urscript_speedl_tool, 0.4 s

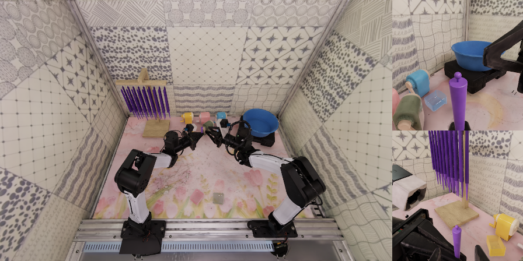R 67 635 520, -84 2 54, 54 1 84, 29. L 29 690 539, 83 2 55, 55 -1 -83, 5. Camera 881, 0 77 63, 100 0 0

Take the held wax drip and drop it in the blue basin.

speedl(in_tool([-0.016, -0.003, 0.085, 0.00, 0.00, 0.00]), a=5) # right
rq_move(177) # right
speedl(in_tool([0.000, 0.000, 0.000, 0.00, 0.00, 0.00]), a=5) # left
rq_move(255) # left
